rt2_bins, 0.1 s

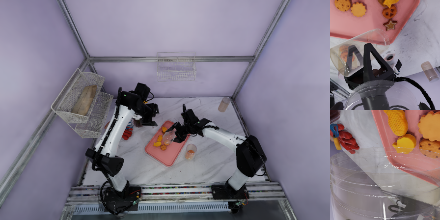R 288 31 147, 3 76 -64, -63 -49 -61, 63. L 310 108 296, 19 -47 -86, 95 -13 27, 66. Camera -118 67 899, 63 -1 -78, -2 -100 0

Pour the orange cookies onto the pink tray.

0 133 129 130 130 100 134 116 128 128 128 128 128 128 119
